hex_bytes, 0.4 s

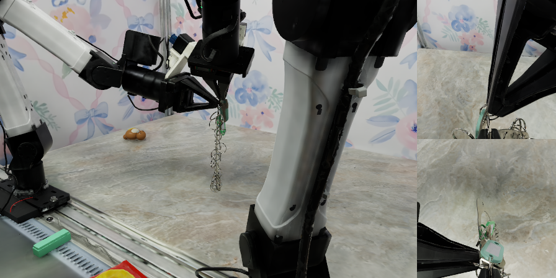R 25 117 634, 4 84 55, 94 15 -30, 2. L 3 140 658, 90 20 -39, -41 6 -91, 2. Camera 361, 0 31 95, 100 1 0

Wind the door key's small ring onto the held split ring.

7EE80081980870C806FFF80A8017FB7E77C4AD4FFF
